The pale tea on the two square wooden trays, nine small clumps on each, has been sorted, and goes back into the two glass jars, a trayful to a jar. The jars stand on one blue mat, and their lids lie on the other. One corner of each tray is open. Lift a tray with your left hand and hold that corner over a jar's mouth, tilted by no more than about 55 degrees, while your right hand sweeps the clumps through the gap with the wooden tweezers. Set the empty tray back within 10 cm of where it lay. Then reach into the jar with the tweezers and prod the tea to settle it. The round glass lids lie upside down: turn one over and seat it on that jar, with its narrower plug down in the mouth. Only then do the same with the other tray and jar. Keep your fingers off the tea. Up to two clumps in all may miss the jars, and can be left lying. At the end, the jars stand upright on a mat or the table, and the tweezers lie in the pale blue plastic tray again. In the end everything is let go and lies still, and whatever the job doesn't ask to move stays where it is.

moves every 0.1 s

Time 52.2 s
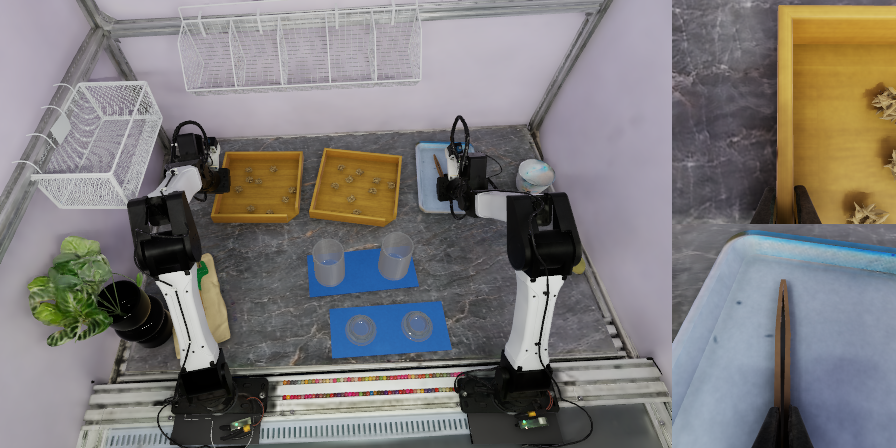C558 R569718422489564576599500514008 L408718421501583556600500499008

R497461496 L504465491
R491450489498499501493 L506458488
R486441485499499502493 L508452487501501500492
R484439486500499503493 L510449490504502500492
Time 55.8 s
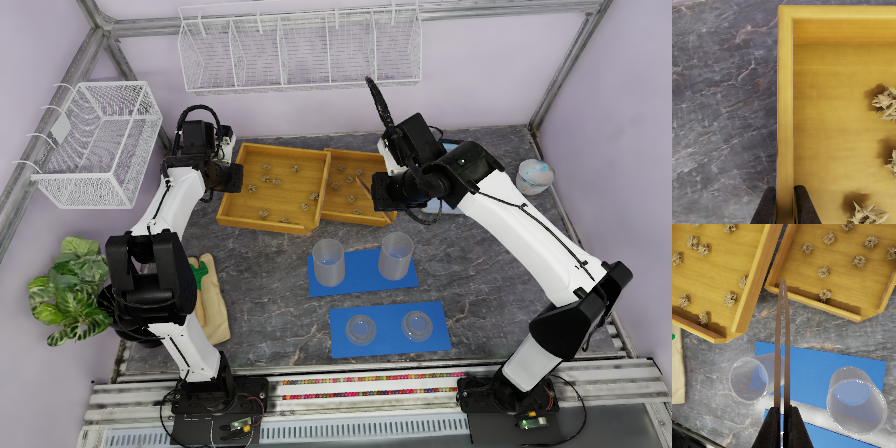C558 R511656360461583539592533523008 L428687399506582558599503486008

R468493478491502508493 L521461499513507496492
R467493477491502508493 L521459499514507496492
R466494477491502508493 L522457501515507495492
R468494479491502508493 L522456502515507495492
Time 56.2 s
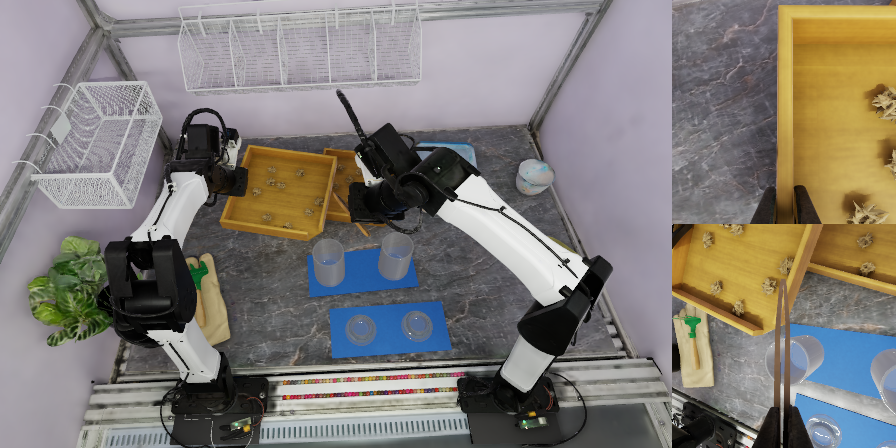C558 R499657352455584531589540521008 L431686397508581558599503483008

R467495479490502508493 L522456502515507495492
R466495478490501508493 L522457502514507495492
R467494479491501508493 L521458501514507495492
R469494480491501507493 L518459502514507495492
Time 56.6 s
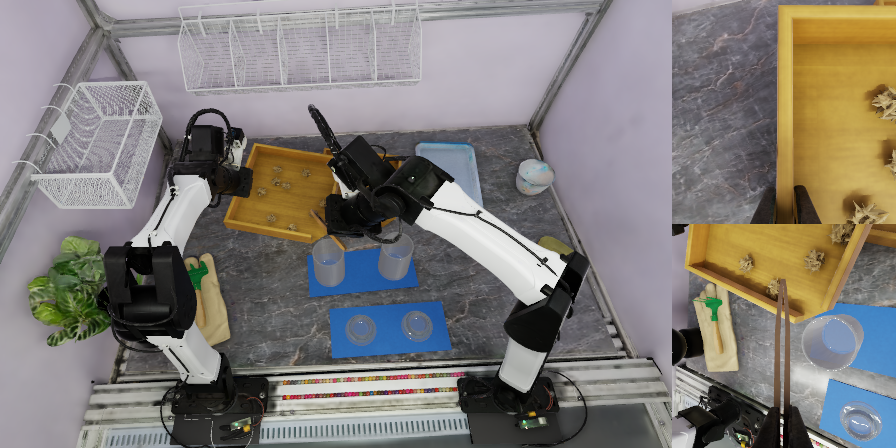C558 R489659346451584523587546519008 L434684396510579560598503480008

R473493484492502507493 L516461503513506495492
R476492488494502507493 L514461504513505495492
R481492490495502506493 L514461505513505495492
R483490493496502506493 L513462504512505495492
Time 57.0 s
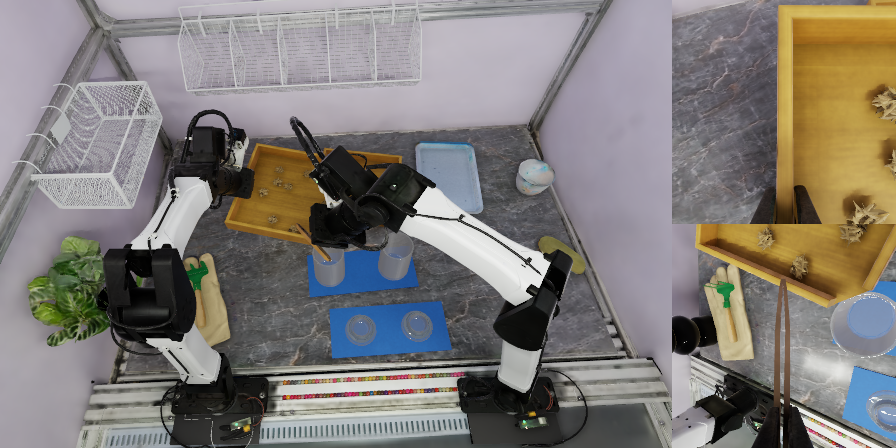C558 R481660339448584515585550515008 L436684395511579561598503479008

R487488497498502505493 L513461504512504495492
R489488498499502505493 L512462504512504495492
R490489499499502505493 L512462505512504495492
R490490498499501504493 L511462505512504495492
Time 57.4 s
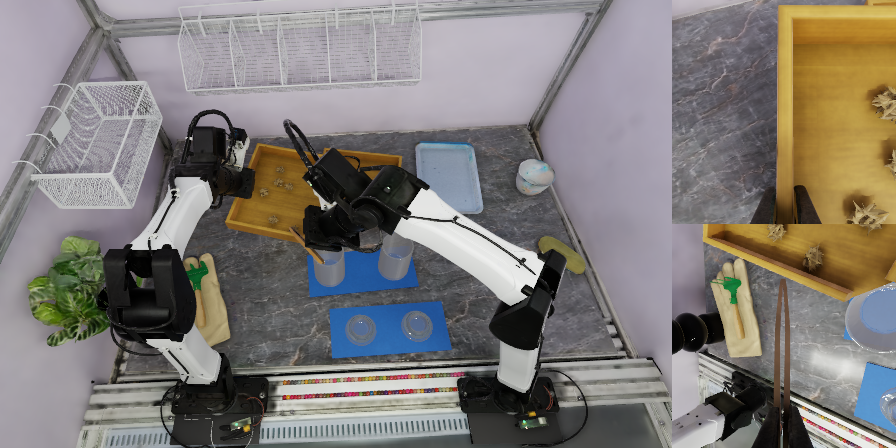C558 R479660338446583513584552514008 L436684395511579561598503478008

R488490498499501504493 L510462505512504495492
R488490498499501504493 L509465505511503496492
R490490497499501504493 L507474505508503497492
R493490499500501504493 L505487504505501498492
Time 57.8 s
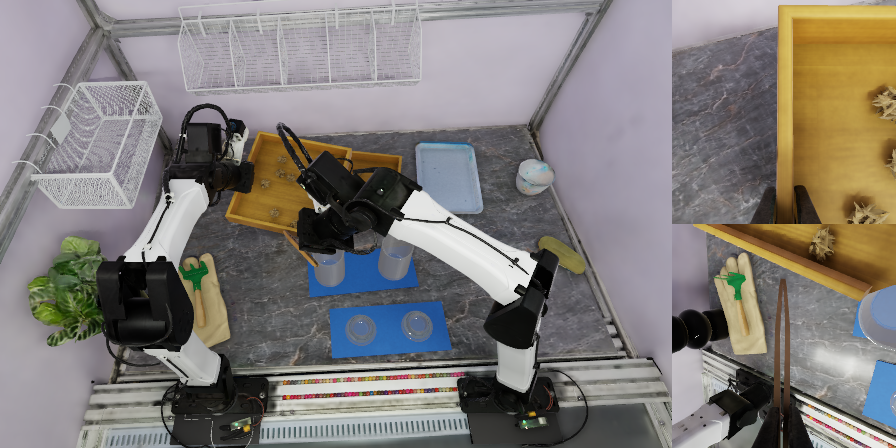C558 R476661336445583511584553513008 L439675396516572568597502475008

R495489501500501504493 L502496504
R496489502501502503493 L499498503
R497490502501502503493 L499499502
R497490503501502503493 L499500501
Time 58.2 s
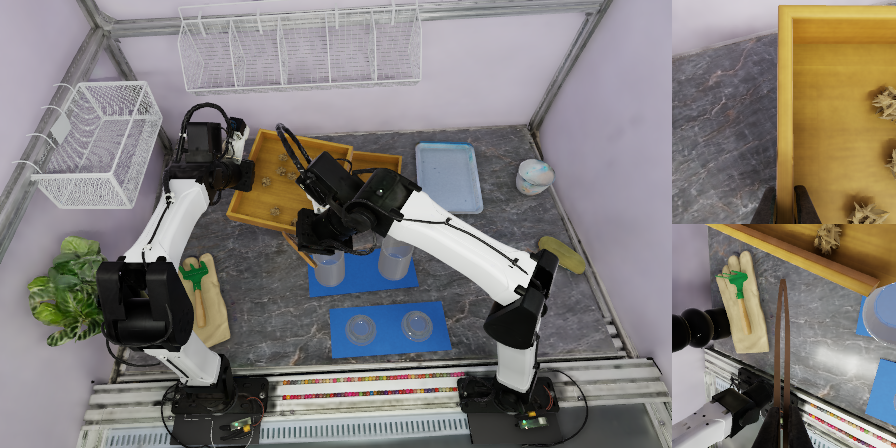C558 R475660336445583511583554513008 L439674396517571569597502475008

R497490503501502503493 L498500501
R498490503501501503493 L498500501
R499493502
R500497501
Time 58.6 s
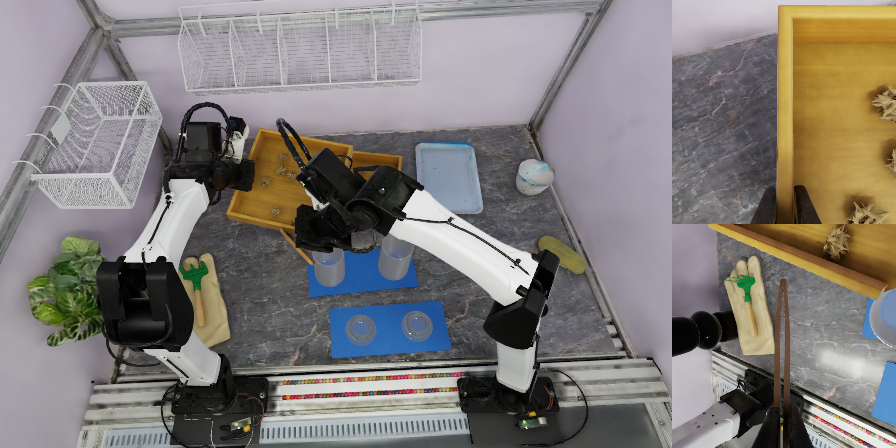C558 R475658337443581512582556512008 L439674396517571569597502475008

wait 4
L500500498501500500492
L501499495503500500492
L502496489508500499492
L502494483511500498492
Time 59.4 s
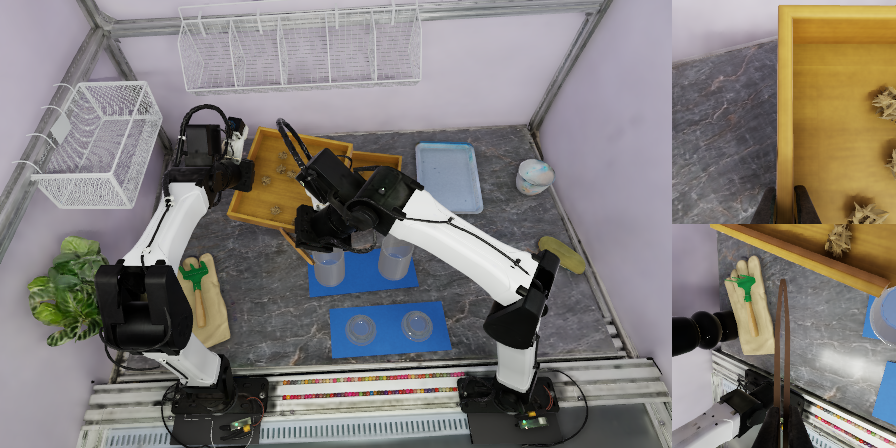C558 R475658337443581512582556512008 L439674395517568572597502475008

L502491482513500497492
L502485488515500497492
L501484494515501497492
L501486495515501497492
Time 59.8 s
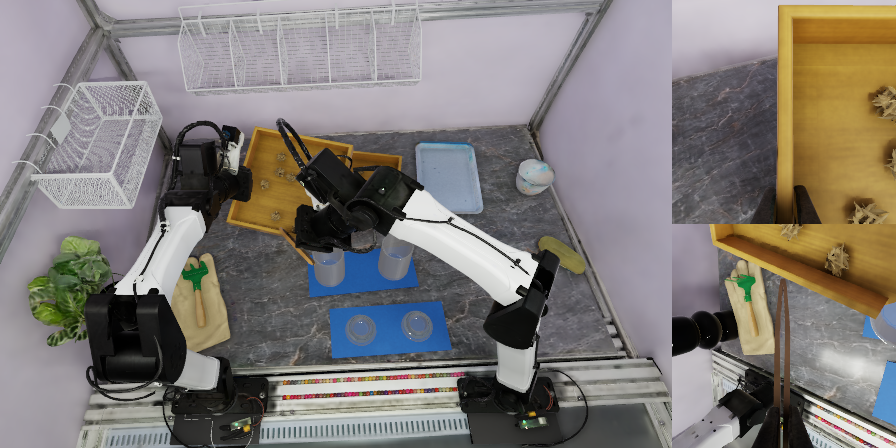C558 R475658337443581512582556512008 L440670391518557580597504476008

L501488494514501496492
L502489492514501496492
L500488492514501496492
L499486493515501496492
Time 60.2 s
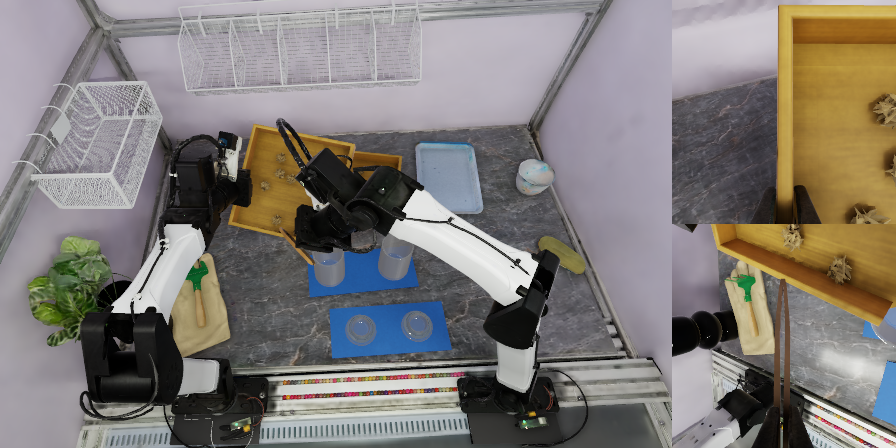C558 R475658337443581512582556512008 L440667389520547586597504475008

L498486493515500496492
L497487492515500496492
L497488492515500497492
L497488492514500497492
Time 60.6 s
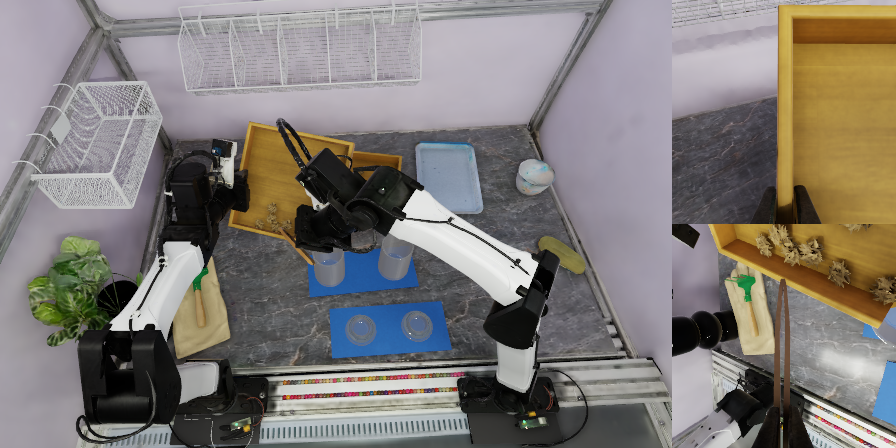C558 R475658337443581512582556512008 L440664386521535591597505476008

L497489493512500497492
L497491495510500497492
L497494497507500498492
L497498498504499499492
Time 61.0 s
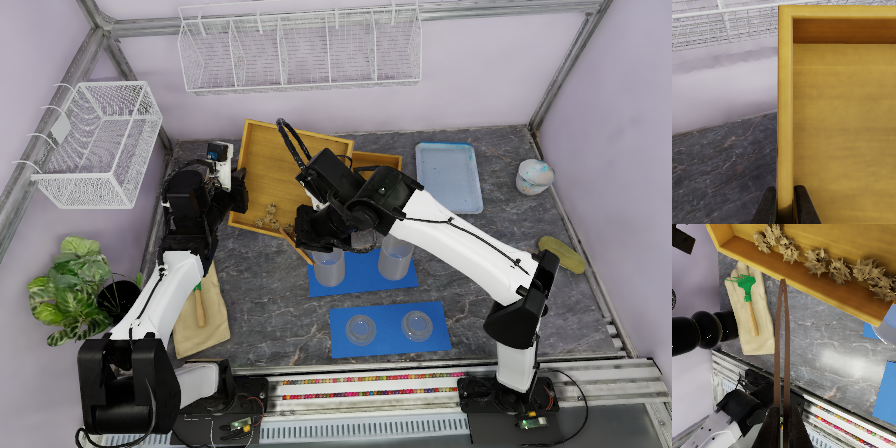C558 R475658337443581512582556512008 L440661385522527594597505476008

L498500498
L497502497
L498503497
L498503497
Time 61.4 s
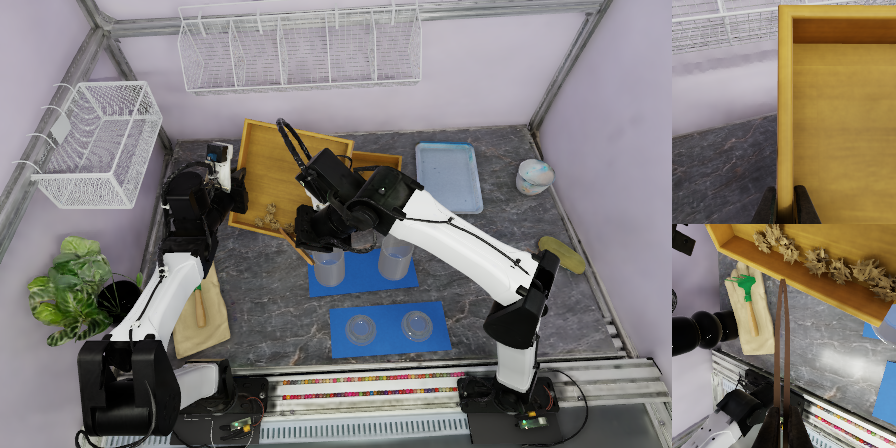C558 R475658337443581512582556512008 L440661385522525594597505476008

L498502499
L498500500
L498500500
L498500500
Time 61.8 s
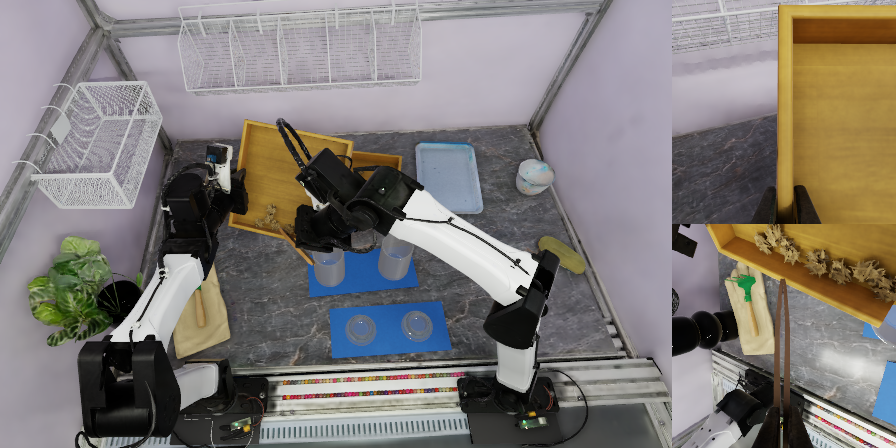C558 R475658337443581512582556512008 L440661385522525594597505476008

L498501500
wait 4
R508501498500500499493
R515501496500500498493
R529503492500500496493
R541502488501500496493
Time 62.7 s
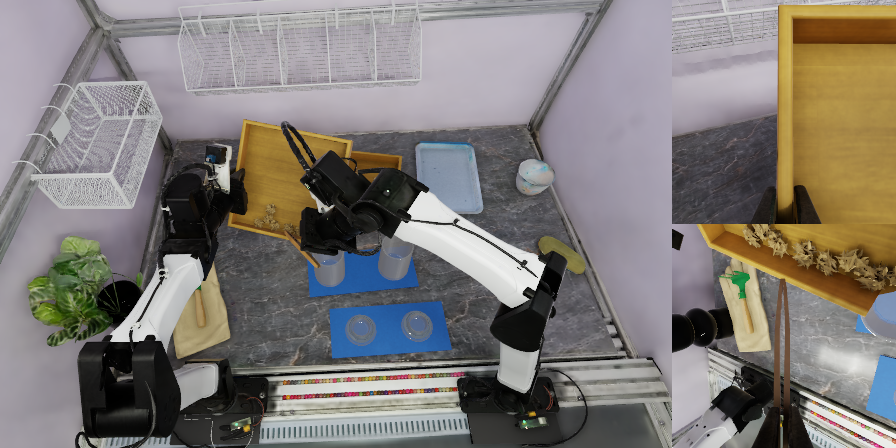C558 R477659335444582511583555512008 L439661385521525594597505477008

R544502488501500495493
R541503490502499496493
R534507493502499496493
R531514495501498494493
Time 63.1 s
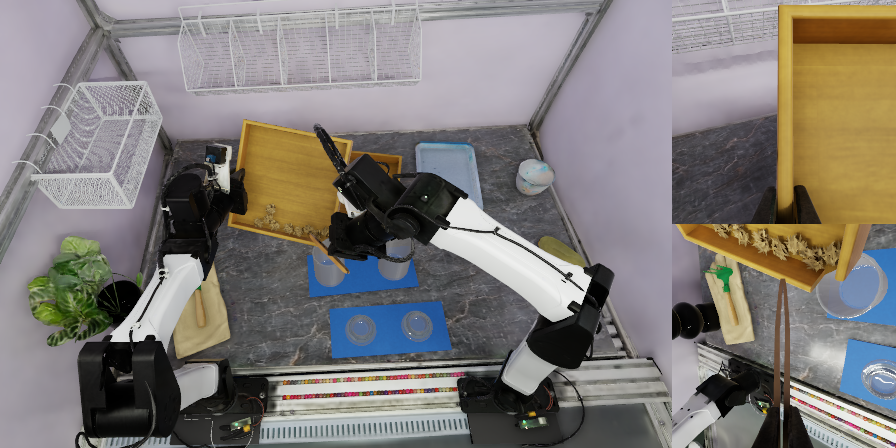C558 R491658332446583512584553511008 L439661385521525594597505477008

R522512497501498495493
R515514500501498496493
R511516501500498497493
R509516503501498497493
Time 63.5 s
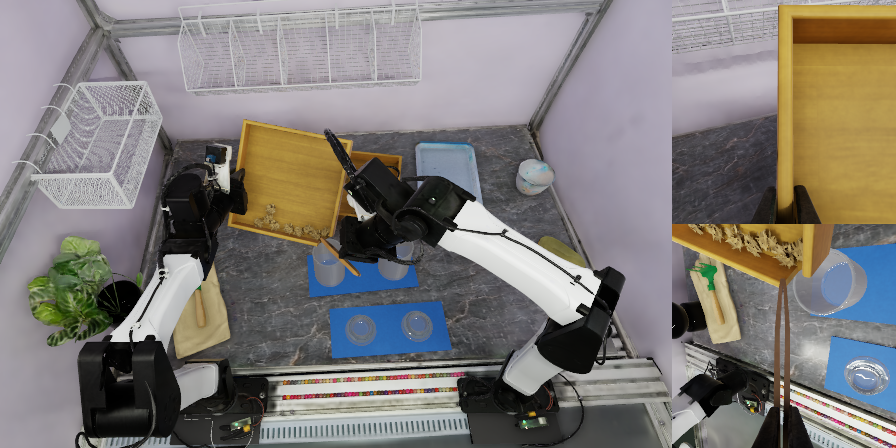C558 R495661332449585512586550511008 L439661385521525594597505477008

R507513504
R505510502
R504509502
R503509502
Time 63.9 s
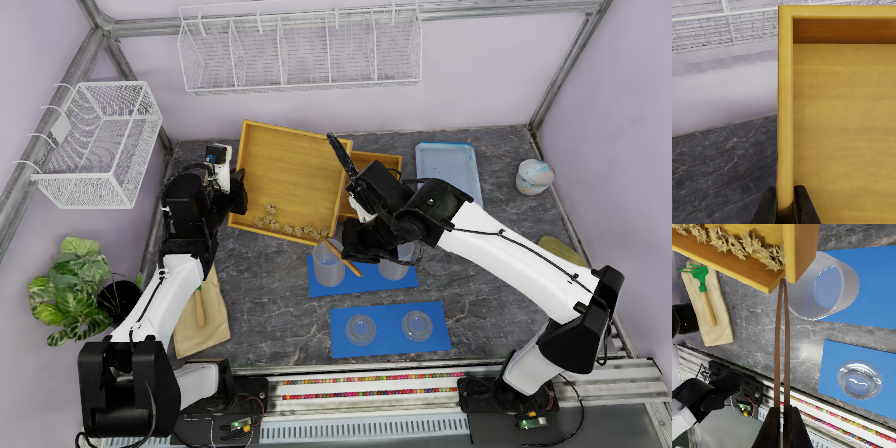C558 R496665334450586512586549511008 L439661385521525594597505477008

R503509503
R503508502
R503505501
R502503499
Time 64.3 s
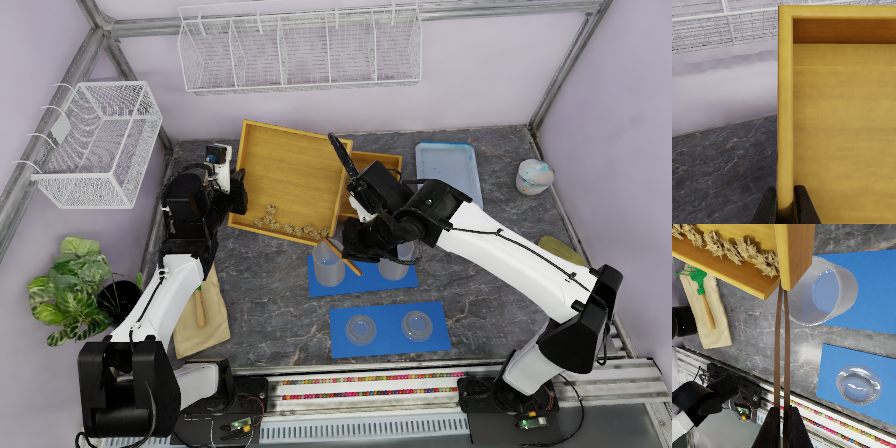C558 R496666335449585512586549511008 L439661385521525594597505477008

R503503498
R503504498
R503504498
R503503498
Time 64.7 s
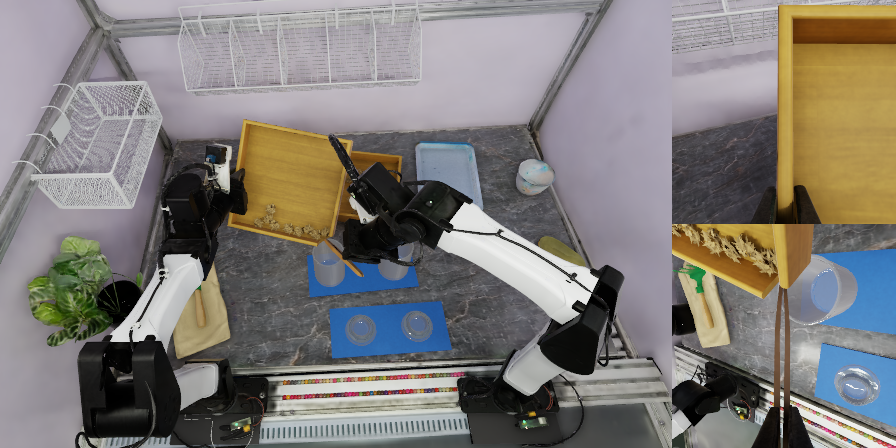C558 R497667334450586512586549512008 L439661385521525594597505477008

hold
hold
hold
hold
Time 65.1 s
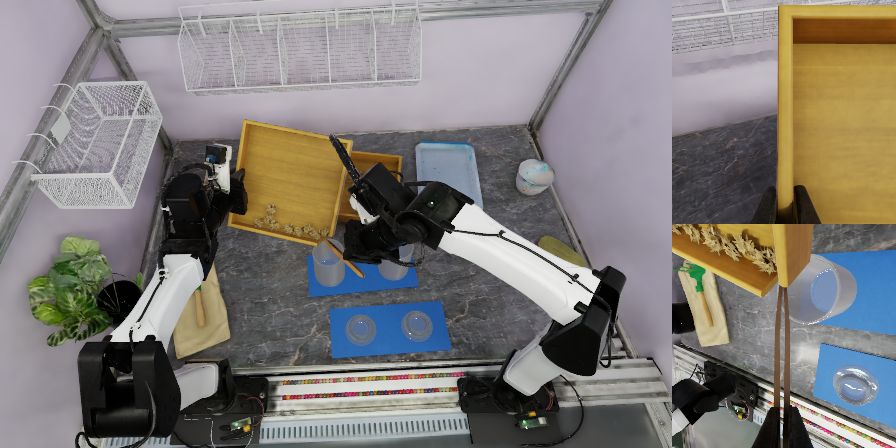C558 R497667334449585512586549513008 L439661385521525594597505477008

hold
R499500501
R498500501
R495499502
R493499504
R491498505
R489498506
R489501506
R491504505
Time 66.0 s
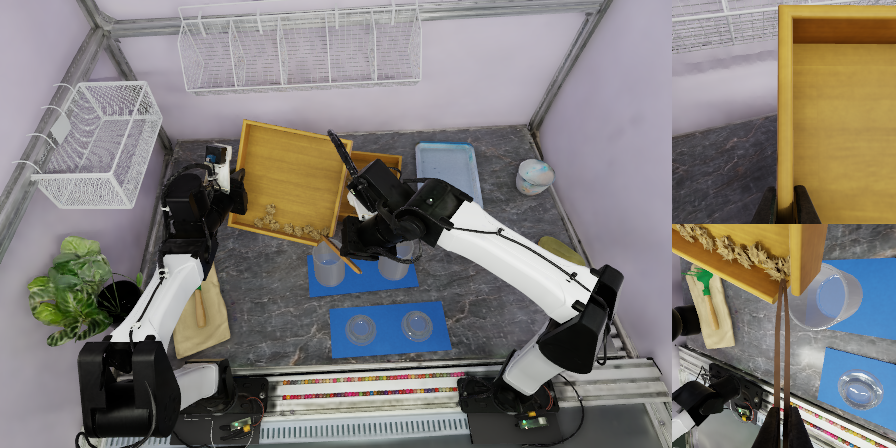C558 R496665336448584513585550514008 L439661385521525594597505477008

R493505504
R495504503
R495504502
R496503502
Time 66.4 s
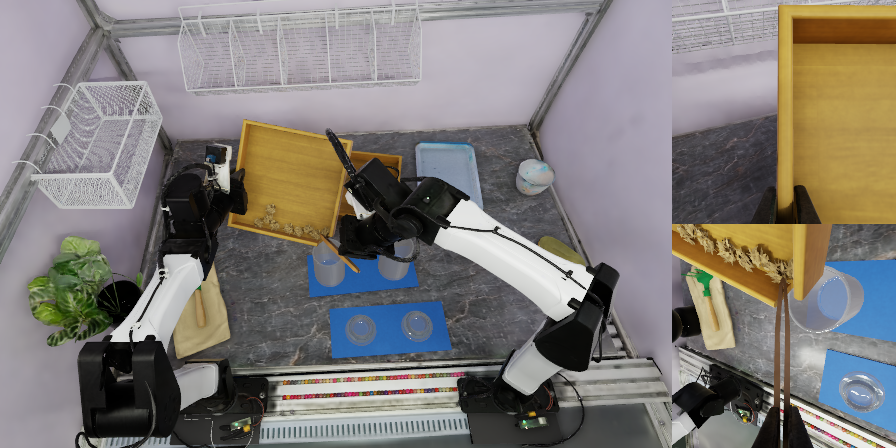C558 R495665336448584513585550514008 L439661385521525594597505477008

R497504502
R499503500
R500502499
hold
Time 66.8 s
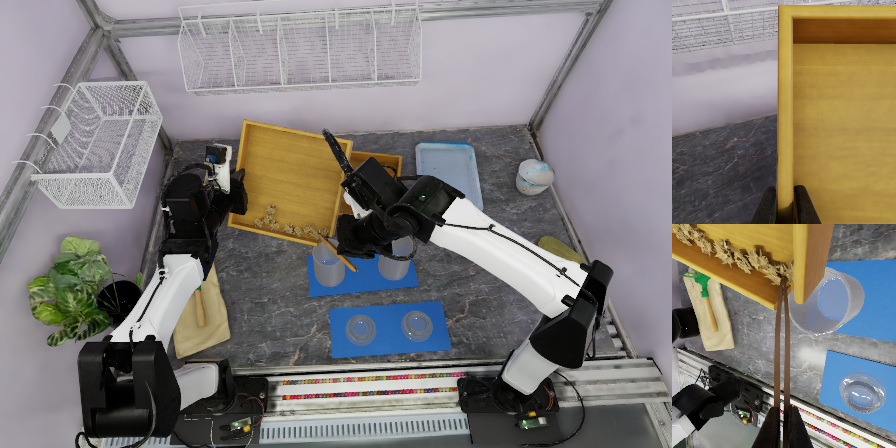C558 R494666337449585512586550513008 L439661385521525594597505477008

hold
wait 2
R498500500
R497500500
R495500501
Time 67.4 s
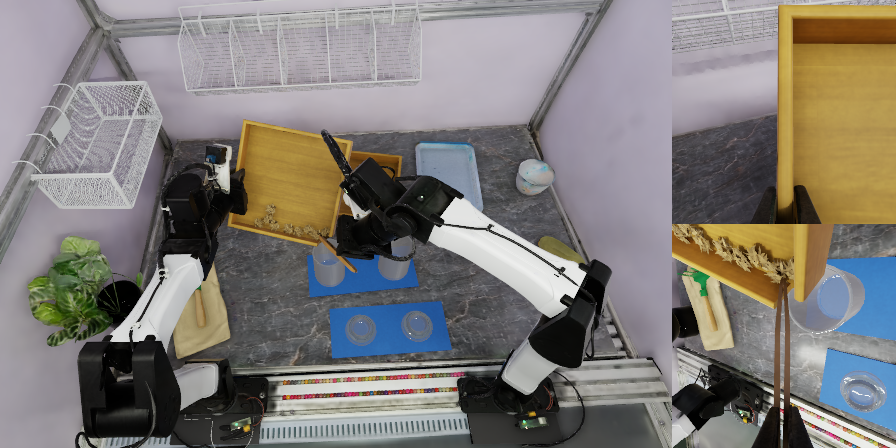C558 R494666336449585512586549512008 L439661385521525594597505477008

R493499502
R492499503
R493500503
R495501502
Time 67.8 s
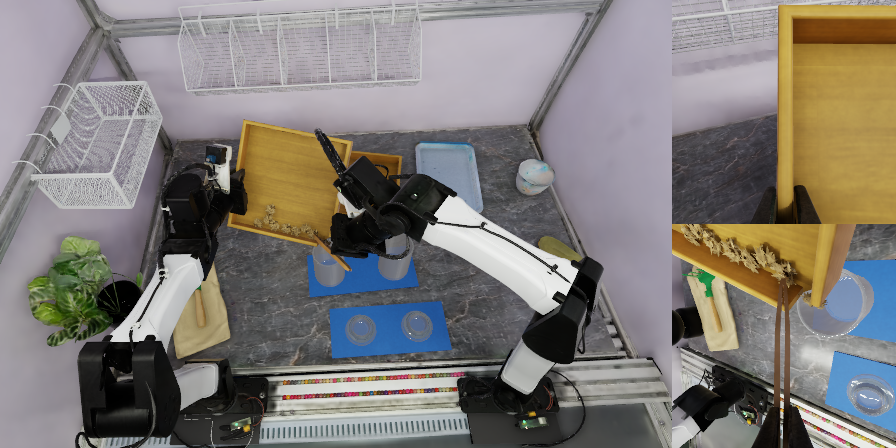C558 R491665337449585512586550513008 L439661385521525594597505477008

R497502502
R499502502
R500501502
R501501502
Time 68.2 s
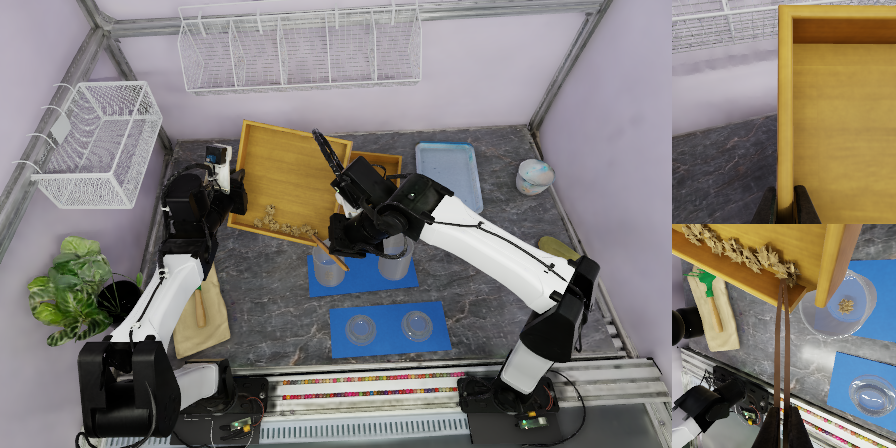C558 R490666337449585511586550513008 L439661385521525594597505477008

R501501502
R501501502
R501501502
R501501502
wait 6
R501498498
R502495496
R504488489
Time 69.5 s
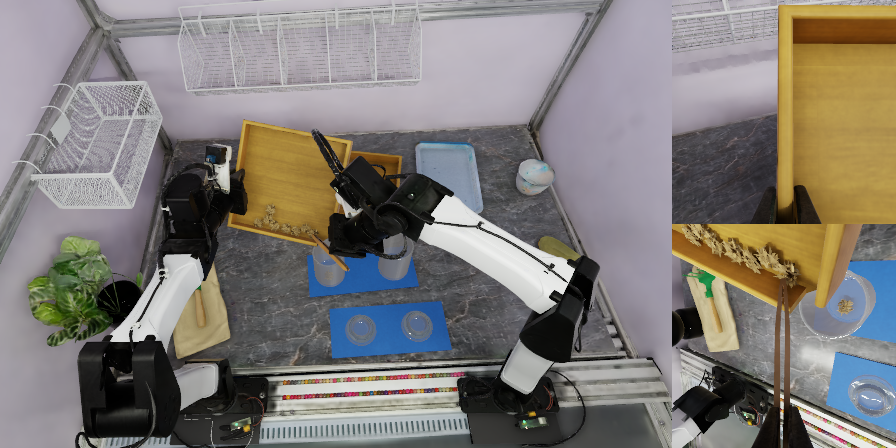C558 R490665337449585512586549513008 L439661385521525594597505477008

R505481482
R498477482499500502493
R490475484499499505493
R477478493499499507493
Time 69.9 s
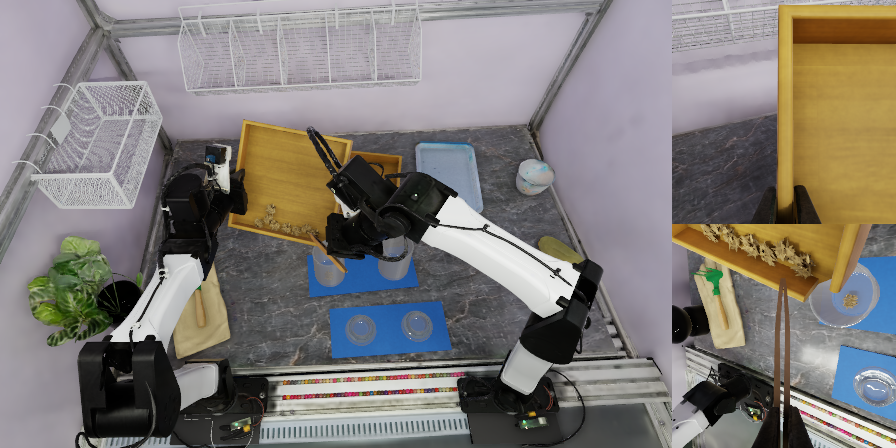C558 R489661334449585513586549513008 L439661385521525594597504477008

R468487500498499507493
R471497501497499505493
R472500501496498505493
R474495501497498507493
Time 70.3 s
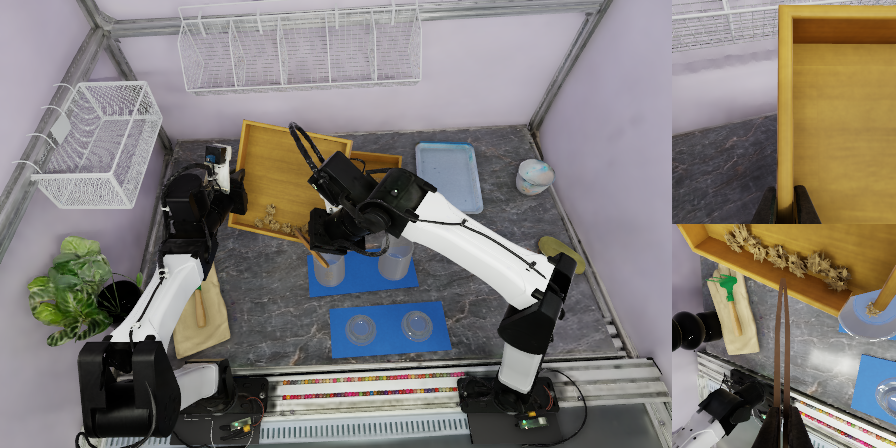C558 R481660336447584513585552512008 L439661385521525594597504477008

R473489501498497508493
R475490499498497508493
R479491496498497507493
R482493495498497506493
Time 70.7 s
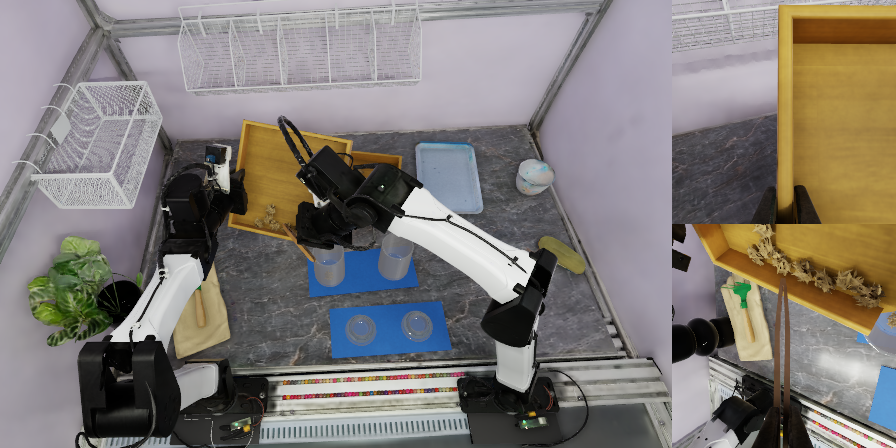C558 R475659339444582514583555511008 L439661385521525594597504477008

R484492495498496506493
R484492495498496506493
R484493495498496506493
R484493495498497506493
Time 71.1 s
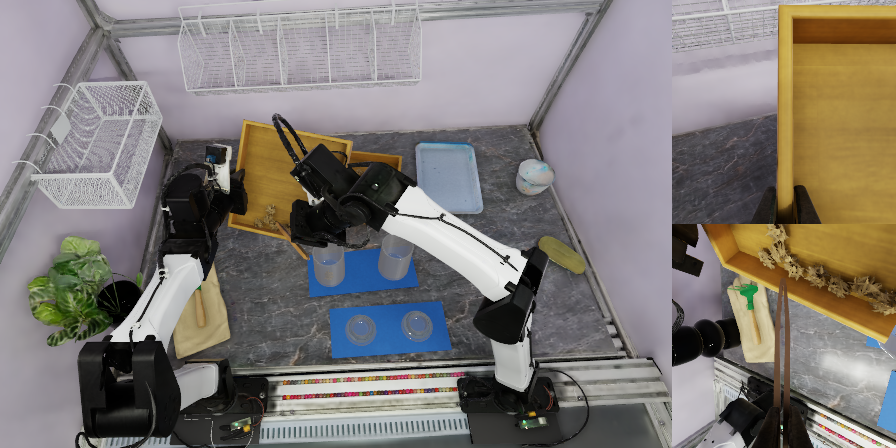C558 R472658340442581513582556511008 L439661385521525594597505477008

R484493495498497506493
R486493494498497505493
R489493494498497505493
R492493493498496504493
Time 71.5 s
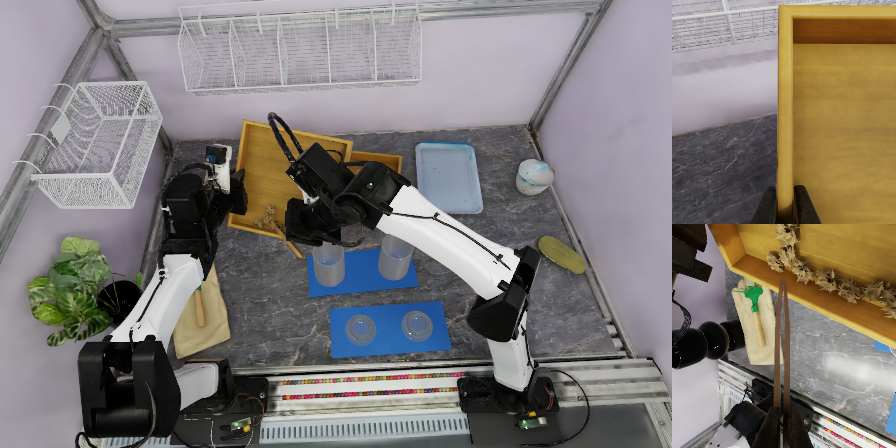C558 R470658340441580513581558511008 L439661385521525594597505477008

R493494492498496504493
R494495492498497504493
R495496492498497503493
R495496493499497503493
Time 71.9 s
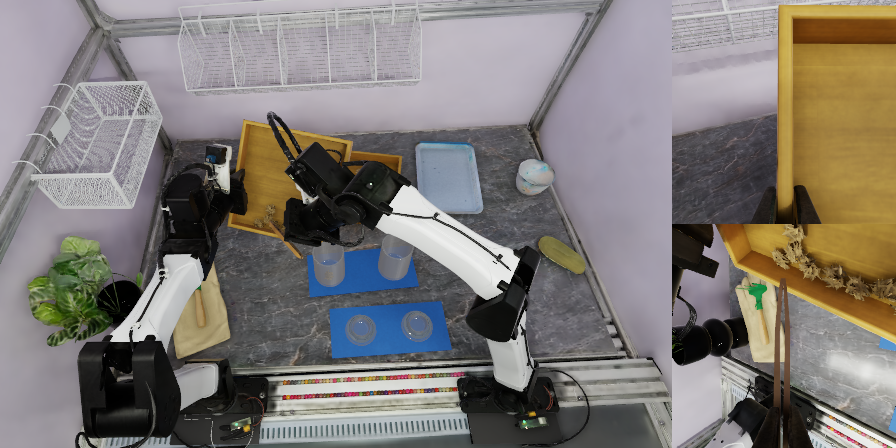C558 R469657339440579512580559512008 L439661385521525594597505477008

R497497495499498502493
R498497497
R500498499
hold
